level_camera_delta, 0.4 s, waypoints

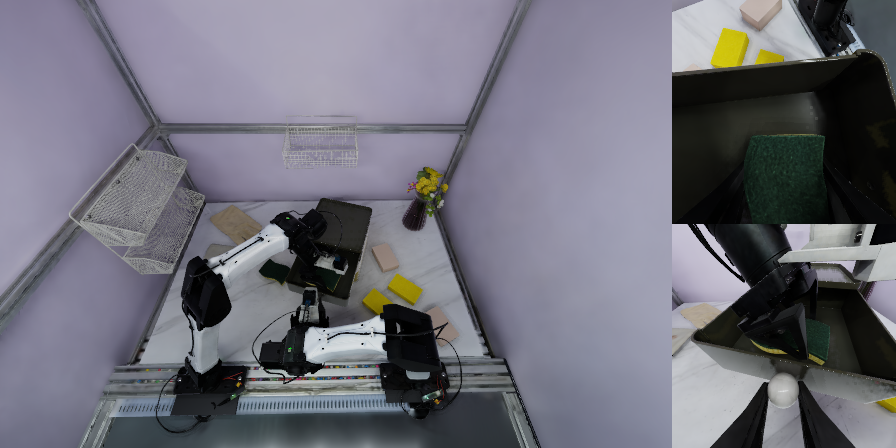R -59 725 293, 6 35 94, 100 -1 -6, 29. L -19 728 376, 50 83 -24, -43 -1 -90, 69. Camera 891, 1 77 63, 100 -1 0

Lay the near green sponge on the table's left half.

R499501500500500500490 L499501495498501501448
